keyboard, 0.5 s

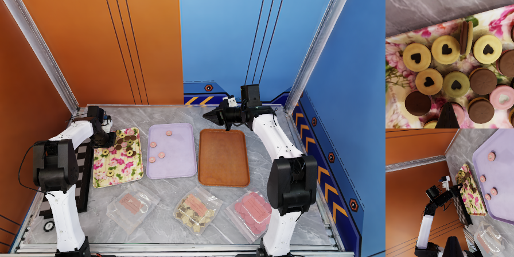R 50 622 586, -87 38 32, 32 92 -23, 0. L -396 854 619, 1 95 31, 100 0 -2, 0. Camera 881, 0 77 64, 100 1 0

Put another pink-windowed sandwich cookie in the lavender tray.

L> d5 r31 w4 i2 q1
